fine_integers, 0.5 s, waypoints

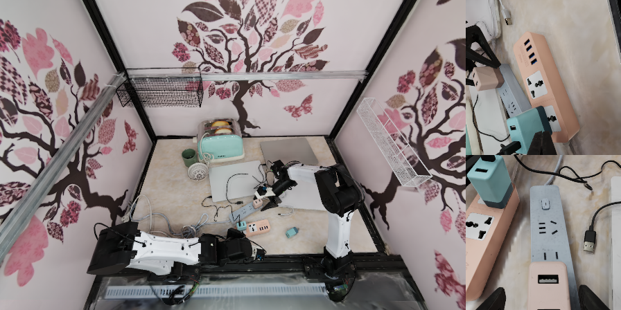R 263 -54 51, -34 71 -62, 90 43 -2, 63. L 106 33 87, 53 -45 -72, -73 19 -66, 0. Camera -125 70 883, 64 0 -77, -1 -100 -1
26333,-5352,5101,-12422,-19429,-5834,6339,10557,3333,8720,-15394,22650,-10761,0

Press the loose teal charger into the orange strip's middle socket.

22869,-12298,10610,-14744,-20985,-974,6386,10558,3337,8719,-15402,22617,-10786,0
